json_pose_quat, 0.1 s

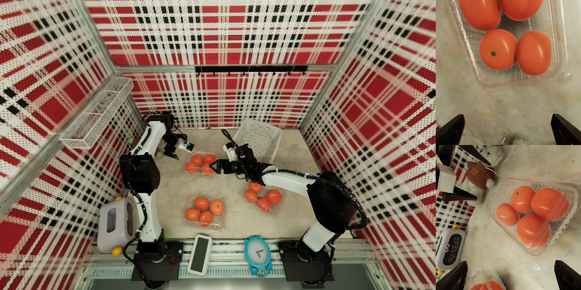R 347 54 145, 37 78 -51, 41 -63 -66, 94. L 449 258 139, 9 -24 -97, -92 36 -17, 94. Camera -51 54 796, 64 0 -77, -1 -100 0
{"right": {"position": [0.347, 0.054, 0.145], "rotation": [0.416, -0.862, -0.109, -0.269], "gripper": 0.094}, "left": {"position": [0.449, 0.258, 0.139], "rotation": [0.031, 0.552, -0.824, 0.125], "gripper": 0.094}}

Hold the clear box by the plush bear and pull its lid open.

{"right": {"position": [0.347, 0.054, 0.142], "rotation": [0.415, -0.863, -0.107, -0.268]}, "left": {"position": [0.444, 0.258, 0.136], "rotation": [0.041, 0.553, -0.823, 0.120]}}
